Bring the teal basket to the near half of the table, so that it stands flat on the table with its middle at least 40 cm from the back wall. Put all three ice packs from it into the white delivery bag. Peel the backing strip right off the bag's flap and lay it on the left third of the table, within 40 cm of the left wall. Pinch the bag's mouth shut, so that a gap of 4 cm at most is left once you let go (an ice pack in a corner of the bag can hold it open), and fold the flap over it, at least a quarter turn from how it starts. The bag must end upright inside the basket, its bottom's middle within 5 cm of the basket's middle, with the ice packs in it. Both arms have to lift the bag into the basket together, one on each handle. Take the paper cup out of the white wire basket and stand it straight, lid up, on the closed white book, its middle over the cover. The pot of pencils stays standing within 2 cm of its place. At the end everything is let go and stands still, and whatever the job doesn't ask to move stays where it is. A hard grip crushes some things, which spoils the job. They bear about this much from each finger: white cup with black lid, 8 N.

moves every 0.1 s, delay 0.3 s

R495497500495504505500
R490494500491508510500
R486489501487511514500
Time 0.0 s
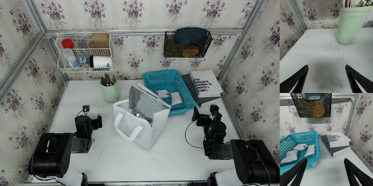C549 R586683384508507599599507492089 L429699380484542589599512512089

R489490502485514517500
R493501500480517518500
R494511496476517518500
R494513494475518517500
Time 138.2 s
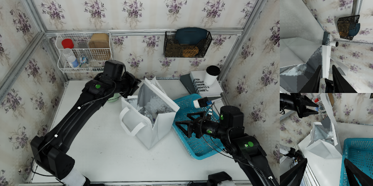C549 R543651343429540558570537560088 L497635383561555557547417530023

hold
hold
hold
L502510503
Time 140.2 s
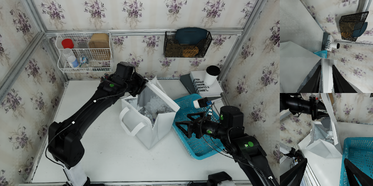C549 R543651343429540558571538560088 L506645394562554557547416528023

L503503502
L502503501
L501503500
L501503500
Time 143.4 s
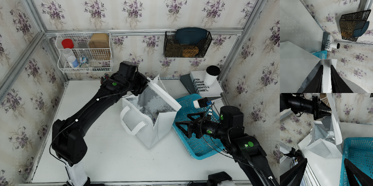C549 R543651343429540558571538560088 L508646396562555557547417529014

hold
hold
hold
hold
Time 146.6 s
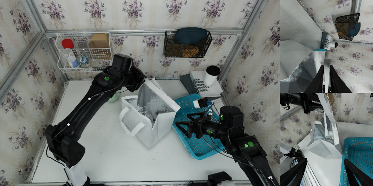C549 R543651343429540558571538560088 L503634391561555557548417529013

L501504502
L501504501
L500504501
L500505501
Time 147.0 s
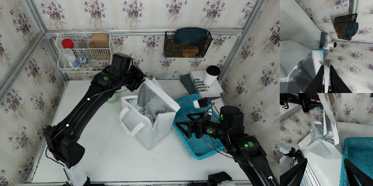C549 R543651343429540558571538560088 L503632391562554557548417528013

L500505500
L500504500
L500503500
hold
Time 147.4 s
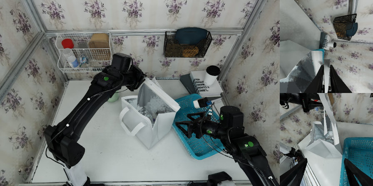C549 R543651343429540558571538560088 L504632391562554557547416527013

hold
L486499503
L471496506
L472496505
L468494501
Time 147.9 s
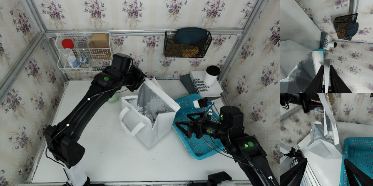C549 R543651343429540558571538560088 L503633392562554557547416528013

L469492495500504502500
L477494493500505501500
L470495491500503502500
L468496487500504503500
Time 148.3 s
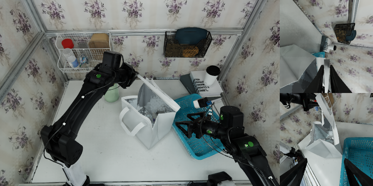C549 R543651343429540558571538560088 L493632396560554559546416530013

L472497485500504503500
L468500482500503504500
L468505478500504505500
L465508475500504506500
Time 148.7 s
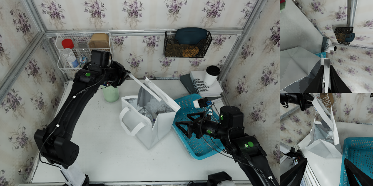C549 R543651343429540558571538560088 L482630396560554559546416529013

L463508475500504507500
L463507474501504507500
L464508473501504507500
L477507478500504505500
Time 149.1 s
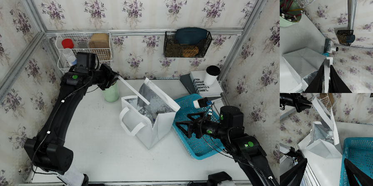C549 R543651343429540558571538560088 L470631391558556560549418529013

L477507479500505505500
L475507479500505505500
L466510476499504506500
L476508480499504505500
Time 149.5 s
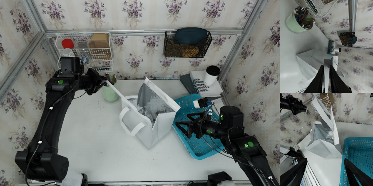C549 R543651343429540558571538560088 L458632385554557562554420527013

L479507478499505505500
L477508477499505505500
L469510474499505505500
L476508478499504504500
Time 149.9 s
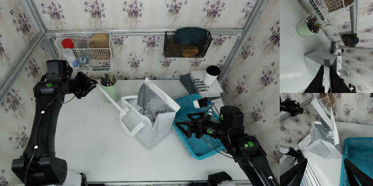C549 R543651343429540558571538560088 L446633381551559563557423527013

L480508478499506504500
L479509477499506504500
L472509474500505504500
L479507479500505503500
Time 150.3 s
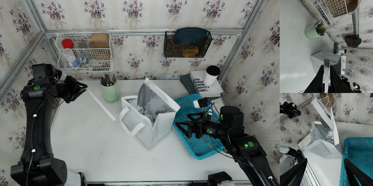C549 R543651343429540558571538560088 L435634376547561563561425527013

L482509478499506503500
L481511478498506503500
L477512478498505503500
L475520480495504505500
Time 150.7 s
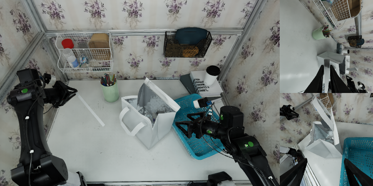C549 R543651343429540558571538560088 L425636371544563564564428527013

L477526482493505505500
L485525487492505504500
L487533489489504505500
L489541490486502506500
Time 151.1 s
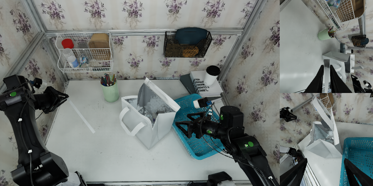C549 R543651343429540558571538560088 L415639365540566564569433527013

L491538491487501505500
L491542493485500506500
L492544497484499507500
L494544499484499507500
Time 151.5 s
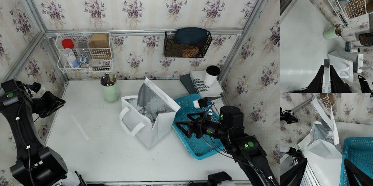C549 R543651343429540558571538560088 L411647363537573558573439530013

L496548501482498507500
L496549501482497508500
L495547500482497508500
L494549500481496508500
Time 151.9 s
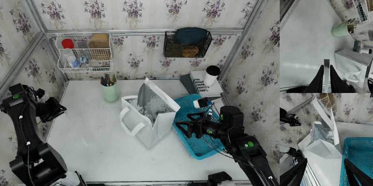C549 R543651343429540558571538560088 L408659362531582548577448539013

L494549501481495509500
L495548500481495508500
L495549499481495509500
L494549498481495509500
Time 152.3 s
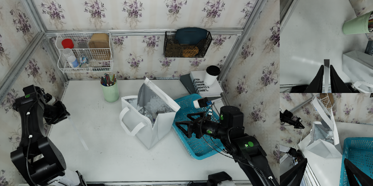C549 R543651343429540558571538560088 L408672364523591535580461547013

L495547497481495509500
L496548497481495509500
L495548497481495510500
L496546495481495509500
